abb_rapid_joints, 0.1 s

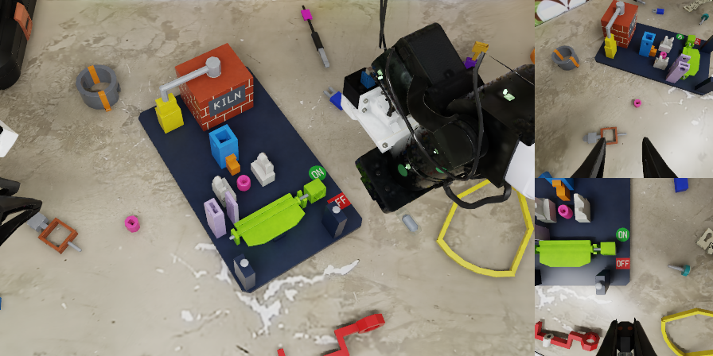R joints 28 88 75 -58 0 -1, 296 -136 148, 26 16 -95, 50 -87 -1, 16. L joints 14 59 50 -48 37 43, 262 267 185, 55 -48 -68, -65 -76 1, 33. Camera 11 17 709, 46 -3 -89, -3 -100 2
T_ROB_R: MoveAbsJ [28.4,88.3,75.0,-58.2,-0.2,-0.9], vmax, fine, tool0;
T_ROB_R: g_MoveTo 16.3;
T_ROB_L: MoveAbsJ [14.4,58.8,50.0,-48.5,37.3,42.8], vmax, fine, tool0;
T_ROB_L: g_MoveTo 32.9;

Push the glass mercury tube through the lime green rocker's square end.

T_ROB_R: MoveAbsJ [29.5,99.0,85.6,-58.9,-0.2,0.2], vmax, fine, tool0;
T_ROB_R: g_MoveTo 0.0;
T_ROB_L: g_MoveTo 33.7;
